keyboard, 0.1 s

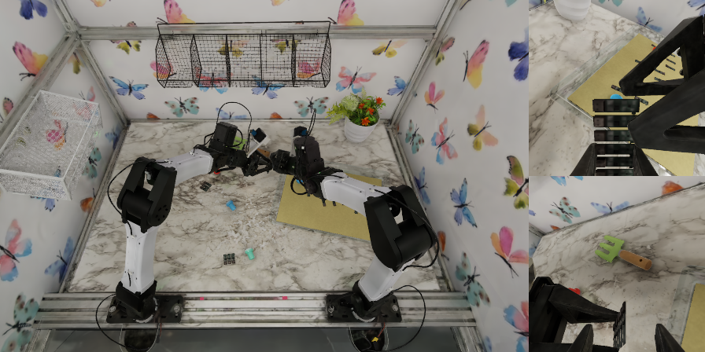R 50 726 571, -45 52 73, 86 48 18, 50. L 9 761 571, 87 47 14, 29 -27 -92, 31. Camera 878, 0 82 57, 100 0 0

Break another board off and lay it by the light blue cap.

L> x11
